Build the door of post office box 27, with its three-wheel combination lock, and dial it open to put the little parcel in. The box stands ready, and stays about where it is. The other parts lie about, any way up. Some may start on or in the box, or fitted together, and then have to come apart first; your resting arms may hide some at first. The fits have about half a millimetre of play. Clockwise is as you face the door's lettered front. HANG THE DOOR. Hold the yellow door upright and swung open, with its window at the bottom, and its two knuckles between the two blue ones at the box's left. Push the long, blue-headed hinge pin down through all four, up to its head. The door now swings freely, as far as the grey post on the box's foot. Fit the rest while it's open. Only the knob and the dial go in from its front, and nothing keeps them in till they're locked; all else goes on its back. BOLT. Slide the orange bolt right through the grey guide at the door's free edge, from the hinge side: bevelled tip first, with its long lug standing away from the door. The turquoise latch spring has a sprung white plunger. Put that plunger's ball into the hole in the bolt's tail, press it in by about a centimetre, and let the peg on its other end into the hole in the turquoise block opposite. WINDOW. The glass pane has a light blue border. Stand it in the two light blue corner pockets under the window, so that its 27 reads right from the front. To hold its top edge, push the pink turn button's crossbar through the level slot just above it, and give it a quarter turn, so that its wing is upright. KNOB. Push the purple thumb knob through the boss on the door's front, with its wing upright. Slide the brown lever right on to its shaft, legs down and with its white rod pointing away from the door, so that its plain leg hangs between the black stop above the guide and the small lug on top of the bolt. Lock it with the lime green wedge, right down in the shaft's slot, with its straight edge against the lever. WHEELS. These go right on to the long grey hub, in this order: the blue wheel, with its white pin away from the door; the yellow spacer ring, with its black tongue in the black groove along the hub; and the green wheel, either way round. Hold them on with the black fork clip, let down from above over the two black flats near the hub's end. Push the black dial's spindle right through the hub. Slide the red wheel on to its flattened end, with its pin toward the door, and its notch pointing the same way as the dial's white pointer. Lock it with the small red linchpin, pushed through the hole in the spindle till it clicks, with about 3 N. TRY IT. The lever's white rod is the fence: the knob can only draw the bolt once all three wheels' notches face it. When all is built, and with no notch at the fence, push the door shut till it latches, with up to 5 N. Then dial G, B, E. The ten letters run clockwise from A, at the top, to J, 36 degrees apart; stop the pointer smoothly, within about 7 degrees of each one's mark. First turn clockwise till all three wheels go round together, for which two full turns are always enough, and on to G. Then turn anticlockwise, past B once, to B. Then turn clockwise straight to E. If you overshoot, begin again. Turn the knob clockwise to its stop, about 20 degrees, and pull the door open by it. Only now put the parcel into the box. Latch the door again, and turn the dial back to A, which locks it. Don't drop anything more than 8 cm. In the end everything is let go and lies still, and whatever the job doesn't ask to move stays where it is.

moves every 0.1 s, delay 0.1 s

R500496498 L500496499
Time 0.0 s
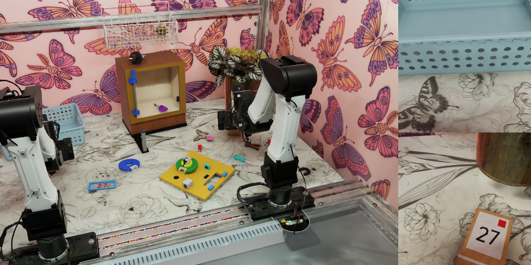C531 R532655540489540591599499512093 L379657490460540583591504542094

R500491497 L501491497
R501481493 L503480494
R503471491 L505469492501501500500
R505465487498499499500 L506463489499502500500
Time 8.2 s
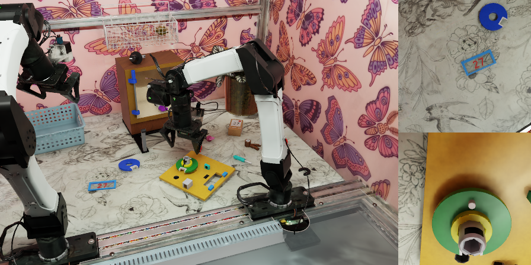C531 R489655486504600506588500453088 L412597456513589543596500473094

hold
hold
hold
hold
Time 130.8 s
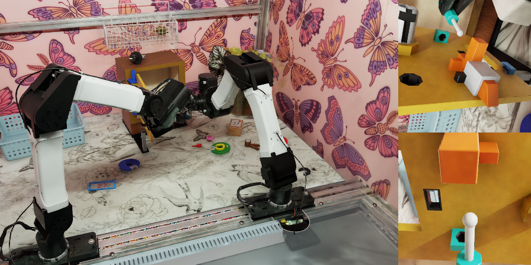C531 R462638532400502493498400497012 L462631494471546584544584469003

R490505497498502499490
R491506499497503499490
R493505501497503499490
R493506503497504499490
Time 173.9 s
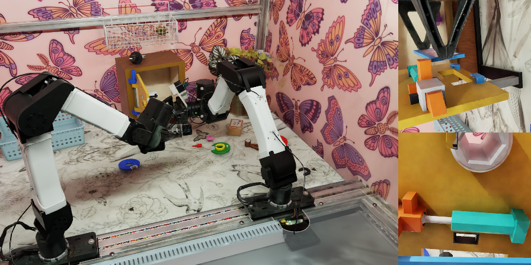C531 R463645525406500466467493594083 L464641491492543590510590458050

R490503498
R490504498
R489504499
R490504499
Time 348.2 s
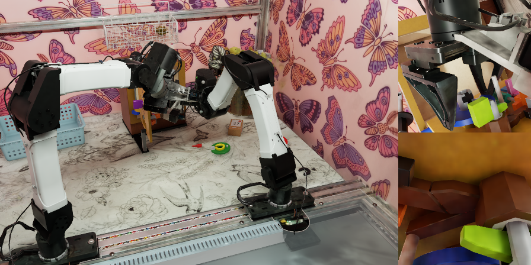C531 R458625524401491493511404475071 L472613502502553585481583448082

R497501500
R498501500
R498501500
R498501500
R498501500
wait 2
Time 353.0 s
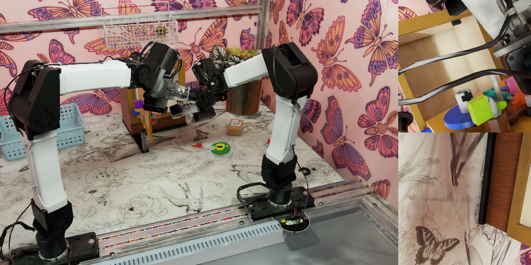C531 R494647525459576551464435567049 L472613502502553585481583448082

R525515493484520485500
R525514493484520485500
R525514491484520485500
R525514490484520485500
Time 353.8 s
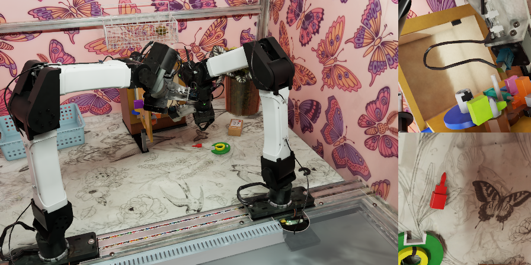C531 R503655525502595532484468594049 L472613502502553585481583448082

R529510487483520485500
R525507486487514488500
R524505487488513489500
R523504487488513489500
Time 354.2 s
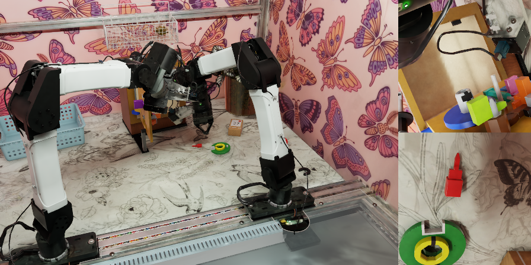C531 R507659524516596521495479598049 L472613502502553585481583448082

R521503490488512490500
R518502490490509491500
R519501488490509491500
R518500488490509491500
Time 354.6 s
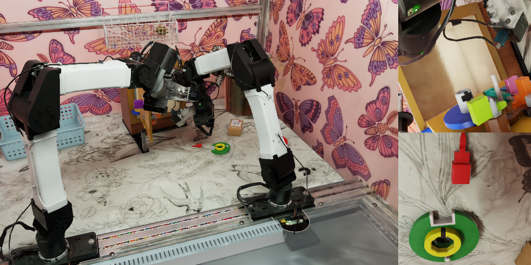C531 R510660523524596512505487599049 L472613502502553585481583448082

R517501489490509492500
R518502489490508492500
R517500489491507492500
R514498490492504494500
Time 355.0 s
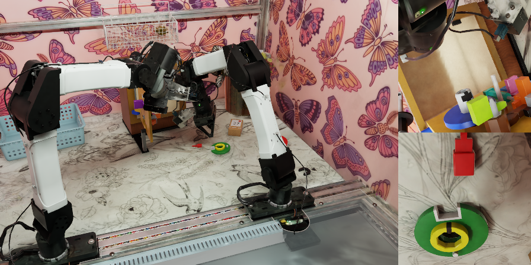C531 R512662523530595505512491599049 L472613502502553585481583448082

R512497490494503495500
R511496490494501496500
R510497491495501497500
R510497492495500497500
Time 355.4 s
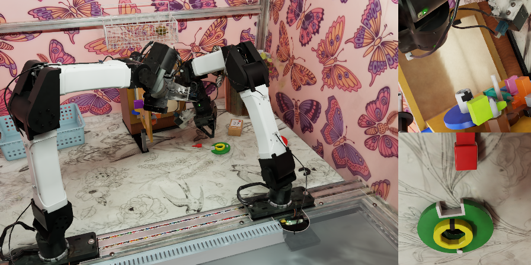C531 R513662522532595502515493599049 L472613502502553585481583448082

R508497493496500498500
R505498495497500499500
R502499496
R500499498
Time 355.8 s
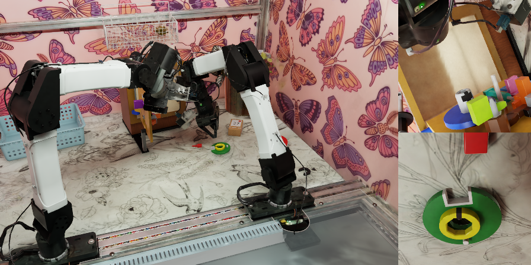C531 R515661521535594498515496599049 L472613502502553585481583448082

hold
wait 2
R500503499
R502506499499499500500
R504514499
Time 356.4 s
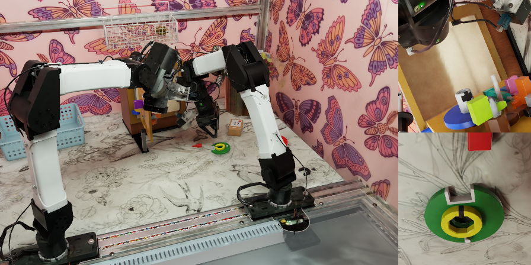C531 R515661520535594498515497599049 L472613502502553585481583448082

R506521498499499500500
R504519499
R502519501
R500518504501499501500
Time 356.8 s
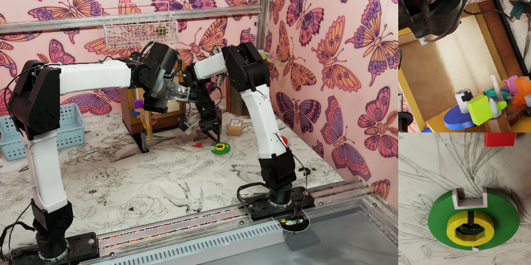C531 R518666519536593496515499599049 L472613502502553585481583448082

R502519502
R502518502
R502518501
R502517502
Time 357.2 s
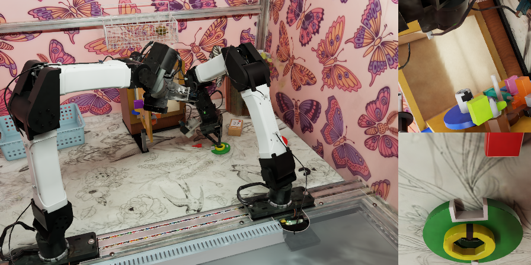C531 R519669519536593496514499599049 L472613502502553585481583448082

R502517502
R502515501
R501515501
R501514501
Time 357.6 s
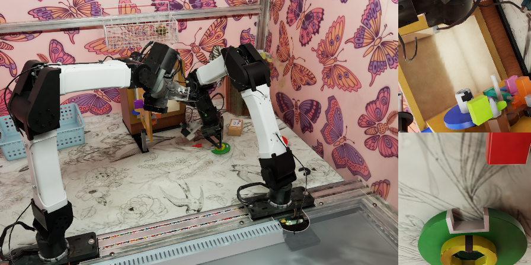C531 R519671519536593496514499599049 L472613502502553585481583448082

R500512501
R501510500
R500509500
R500509500
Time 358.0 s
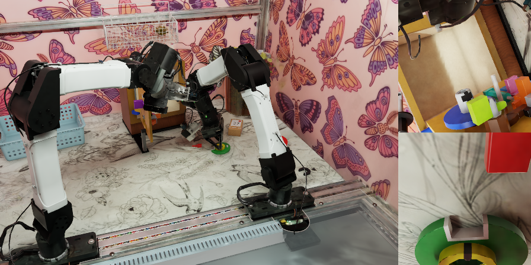C531 R519672519535594496514499599049 L472613502502553585481583448082

R500508500
R500507500
R500504500500500500460
R500502500500500500460
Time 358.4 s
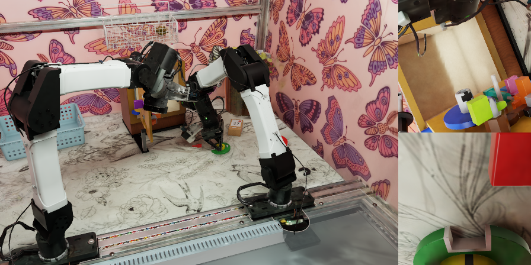C531 R519674519535593496514499599034 L472613502502553585481583448082

R500501500500500500466
R500500500500500500466
R500500500500500500466
hold
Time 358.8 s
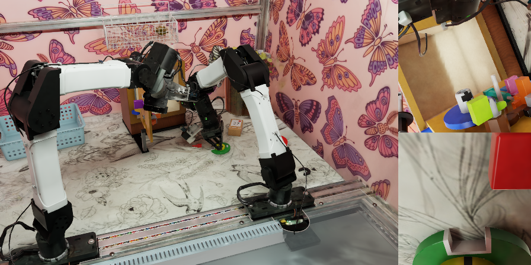C531 R519674519535593496514499599034 L472613502502553585481583448082

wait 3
R500496500
R500492500
R497484500501498502490
R495476500502496503490
R491469501505493507490
R488462503508489511490
R484462504511486515490
R481468505513483517490
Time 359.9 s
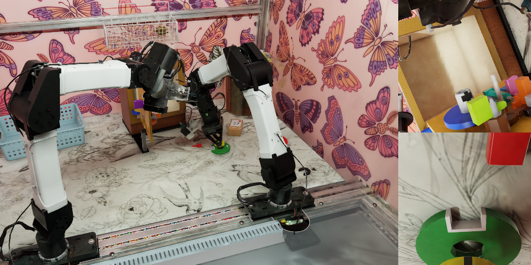C531 R518668520529596503507495600034 L472613502502553585481583448082

R477474507513481518490
R474476509514480519490
R472475511516480520490
R471474512517480521490
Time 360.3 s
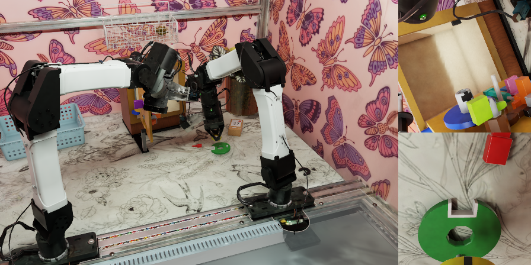C531 R516664520516598514493487599034 L472613502502553585481583448082

R470472513517479521490
R469471514517479522490
R469470514517479522490
R469469513517479522490
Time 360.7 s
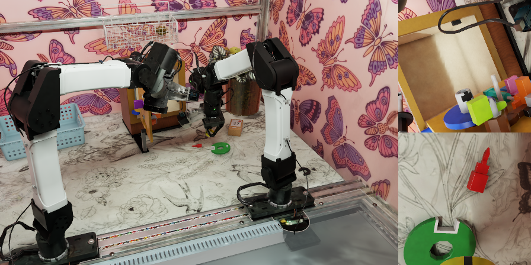C531 R509660521493596527476472593034 L472613502502553585481583448082

R470468514518480522490
R469467513519479523490
R469466512519479523490
R469463513519479523490
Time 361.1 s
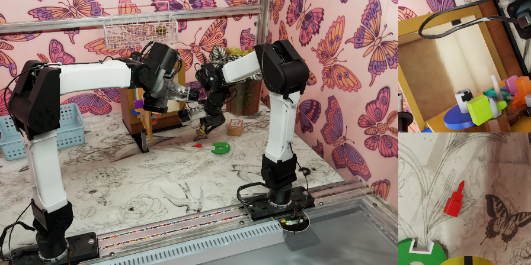C531 R504656522471589534466457584034 L472613502502553585481583448082

R468461513519479524490
R468460512519479524490
R468460510520478524490
R468458509520478524490
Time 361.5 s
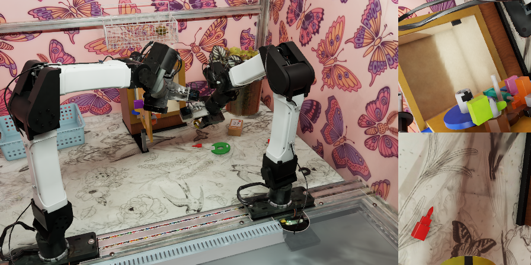C531 R499653524453580537462443573034 L472613502502553585481583448082

R469457508521478524490
R470455508521478525490
R471455507521478524490
R471456506520477524490
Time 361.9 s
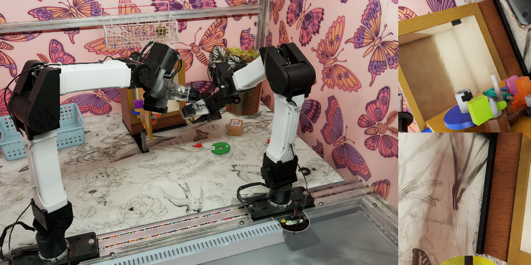C531 R493648526432564536462428558034 L472613502502553585481583448082

R471459505519477523490
R473464503518477523490
R474463502519478523490
R475461501520478523490
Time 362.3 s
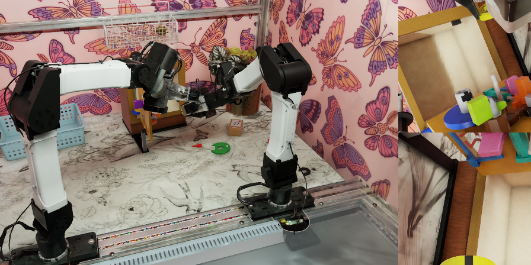C531 R487642529416546529467415541034 L472613502502553585481583448082

R476460500520478523490
R477460500519478523490
R478458501520478523490
R479454502521478523490
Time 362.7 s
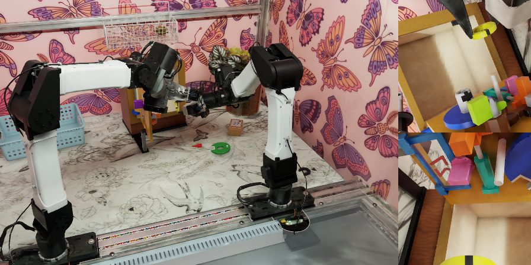C531 R481639529405527517478406525034 L472613502502553585481583448082

R481453501520480522490
R484456500519481520490
R489462498515485516490
R492467497513488512490
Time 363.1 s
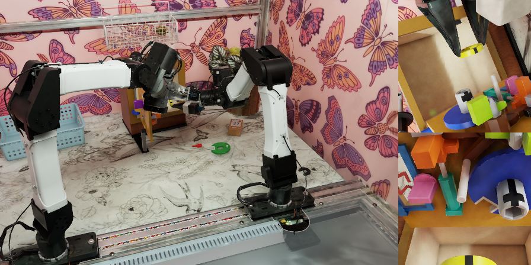C531 R476633531400509502492401510034 L472613502502553585481583448082

R495472496510492508490
R497476498508495506490
R497481499505497504490
R497483500504498504490
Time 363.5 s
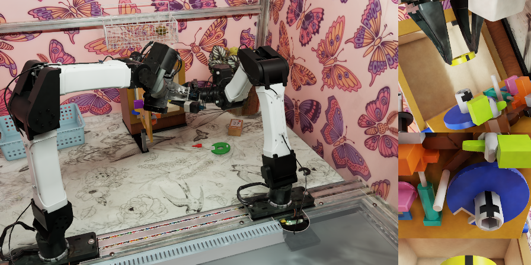C531 R475630530400502496497400503034 L472613502502553585481583448082

R494485499503498503490
R490487498503499503490
R489492497
R488496496
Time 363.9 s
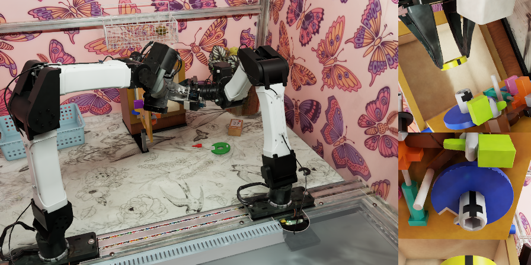C531 R474626530400500494500400501034 L472613502502553585481583448082

R488497497
R490497499
R490497501
R489496501
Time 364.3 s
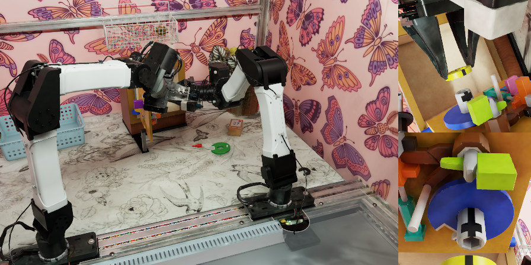C531 R471626528400500492500400501034 L472613502502553585481583448082

R491497502
R494497502
R496497503
R497497503
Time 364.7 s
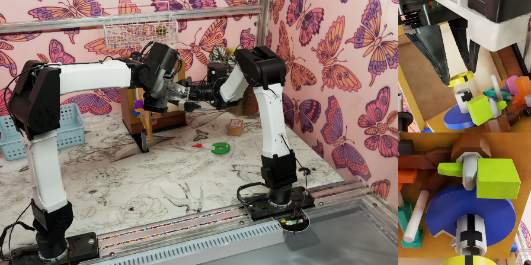C531 R470626528400500492500400500034 L472613502502553585481583448082

R497497503
R497497503
R497497502
R498498501
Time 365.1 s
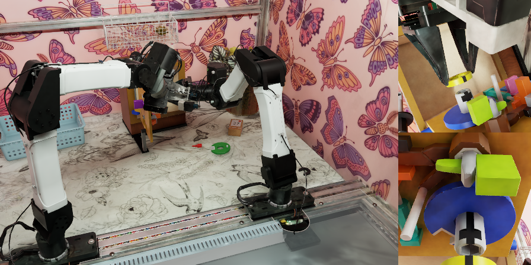C531 R469626528400500494500400500034 L472613502502553585481583448082

hold
hold
hold
hold
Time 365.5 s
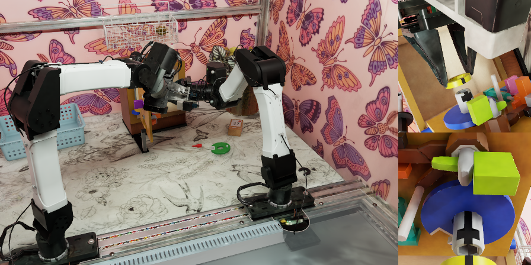C531 R469626528400499494501400500034 L472613502502553585481583448082

R498500499
R496500497
R495500497
R494501496
R497501498
hold
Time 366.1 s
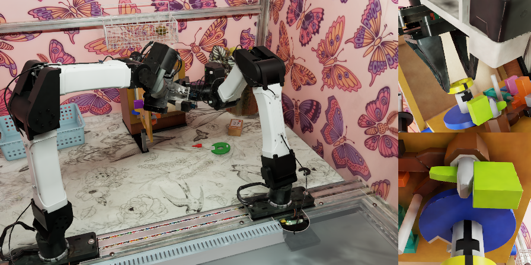C531 R467626527400499494501400500034 L472613502502553585481583448082

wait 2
R500501500
R499501500
R498501499
R497501498
R496501498
